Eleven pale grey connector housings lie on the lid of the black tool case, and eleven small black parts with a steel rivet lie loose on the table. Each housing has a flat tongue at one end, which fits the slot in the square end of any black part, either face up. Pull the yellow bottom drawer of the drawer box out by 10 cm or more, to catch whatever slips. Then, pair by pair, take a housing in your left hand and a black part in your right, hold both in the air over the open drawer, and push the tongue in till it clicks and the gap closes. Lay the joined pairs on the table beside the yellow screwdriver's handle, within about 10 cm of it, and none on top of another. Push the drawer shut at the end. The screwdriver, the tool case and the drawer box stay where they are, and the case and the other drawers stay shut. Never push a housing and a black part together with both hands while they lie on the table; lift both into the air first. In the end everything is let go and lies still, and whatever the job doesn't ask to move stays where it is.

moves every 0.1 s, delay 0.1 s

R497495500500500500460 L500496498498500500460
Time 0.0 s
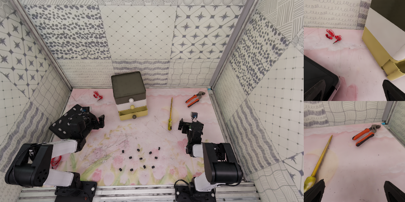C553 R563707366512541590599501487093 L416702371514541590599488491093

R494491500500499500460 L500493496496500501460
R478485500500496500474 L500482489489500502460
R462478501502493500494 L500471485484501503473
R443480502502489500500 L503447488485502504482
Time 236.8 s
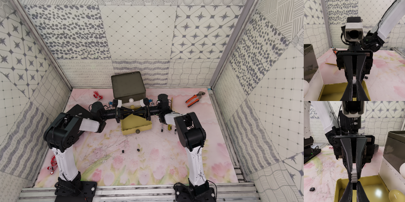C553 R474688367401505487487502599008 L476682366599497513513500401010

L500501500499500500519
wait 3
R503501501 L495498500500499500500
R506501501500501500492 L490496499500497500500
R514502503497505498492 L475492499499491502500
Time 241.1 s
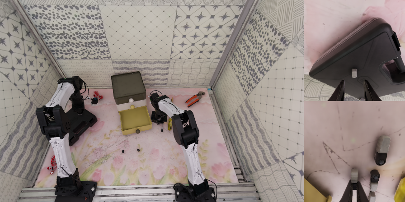C553 R514727370499600500599500485008 L386704379484598493534498406032

R501499498
R501499498
R501499498
R500499498
R500499498
R501499498
R501499498
R501499498
R500499498499500500514
R500499498499500500512
R500499498499500500510
R498498504
R497497507503500501500
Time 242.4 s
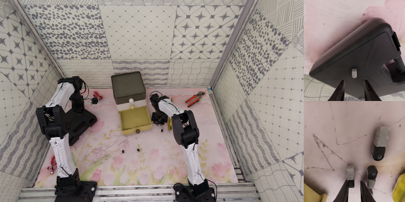C553 R515727368501600496599498485020 L386704379484598493534499406032

R496497508503500501500
R496491508503500501500
R497486509503500501500
R497470505503499501500
R498456499502497501500
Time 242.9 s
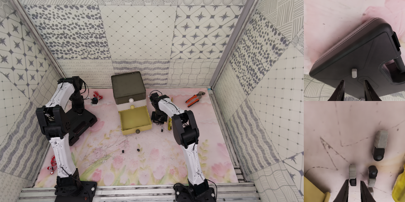C553 R515725369500600498599499485020 L386704379484598493534499406032

R496443483503491501500
R493432470505485502500
R487442453507477503512
R483460441506471502512
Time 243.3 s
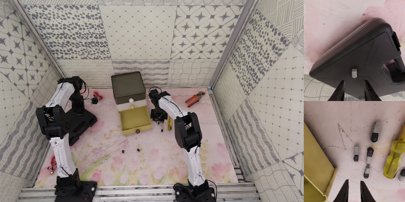C553 R513711365499600501600501494022 L386704379484598493534499406032

R475486437505466502507
R467501444507464502500
R458510453509462504500
R452512460510461505500
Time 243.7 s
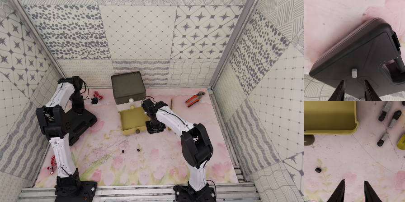C553 R505706341498600501595501530031 L386704379484598493534499406032

R448515468511461507500
R448519471511462508500
R459523478509469507500
R468524484508475506500
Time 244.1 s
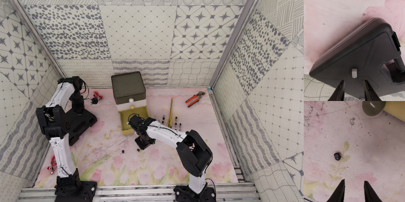C553 R491714326494600504575502566031 L386704379484598493534499406032

R478519496507484505500
R485516502506489505500
R491511506504494504500
R494508506502497502500
